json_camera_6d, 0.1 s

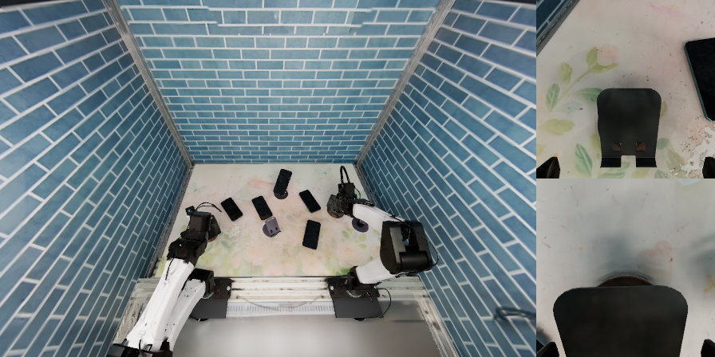R 382 147 922, 21 16 96, 89 39 -26, 93. L -286 219 759, -29 0 96, 89 -37 27, 93. Camera 871, 0 -64 -77
{"right": {"position": [0.382, 0.147, 0.922], "rotation": [0.414, -0.909, 0.056, 0.885, 0.387, -0.257], "gripper": 0.093}, "left": {"position": [-0.286, 0.219, 0.759], "rotation": [-0.354, -0.930, -0.103, 0.891, -0.369, 0.266], "gripper": 0.093}}

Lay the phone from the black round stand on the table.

{"right": {"position": [0.370, 0.138, 0.885], "rotation": [0.441, -0.897, 0.017, 0.857, 0.416, -0.303], "gripper": 0.093}, "left": {"position": [-0.286, 0.219, 0.759], "rotation": [-0.354, -0.930, -0.102, 0.891, -0.368, 0.266], "gripper": 0.093}}
